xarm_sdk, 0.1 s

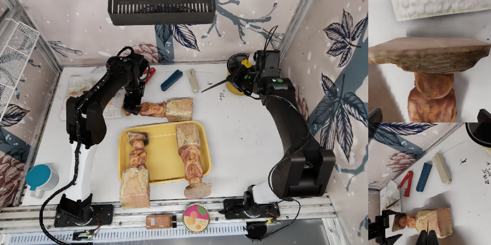R 415 -241 257, 69 40 -60, -19 -70 -69, 1. L 441 131 77, 6 3 -100, 99 -11 6, 90. Camera -129 -45 883, 50 -3 -86, -4 -100 1
right.set_servo_cartesian([415.4, -241.4, 257.4, -131.2, -24.2, -40.2])
right.set_gripper_position(11)
left.set_servo_cartesian([441.3, 131.4, 77.4, 176.7, -2.0, 83.9])
left.set_gripper_position(834)

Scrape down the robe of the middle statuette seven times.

right.set_servo_cartesian([401.2, -266.0, 260.3, -128.9, -23.4, -40.2])
right.set_gripper_position(0)
left.set_servo_cartesian([430.0, 92.1, 111.1, 173.1, -3.5, 84.9])
left.set_gripper_position(840)
